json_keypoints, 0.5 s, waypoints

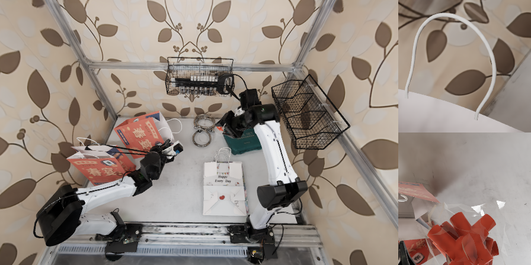R 357 -155 338, 36 54 -76, -34 -68 -65, 48. L 350 94 243, 98 -19 -11, -20 -57 -79, 3. Camera -118 -60 891, 63 0 -77, 1 -100 0
{"right": {"points": [313.7, -220.3, 429.1, 368.9, -132.0, 360.4, 346.0, -178.3, 316.2]}, "left": {"points": [233.2, 116.7, 255.9, 347.9, 87.0, 233.7, 352.5, 100.2, 251.9]}}

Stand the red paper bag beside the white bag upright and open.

{"right": {"points": [325.4, -160.5, 398.2, 350.8, -59.7, 330.5, 322.0, -98.6, 290.8]}, "left": {"points": [189.8, 111.6, 233.6, 297.9, 67.1, 205.0, 303.7, 74.3, 222.7]}}
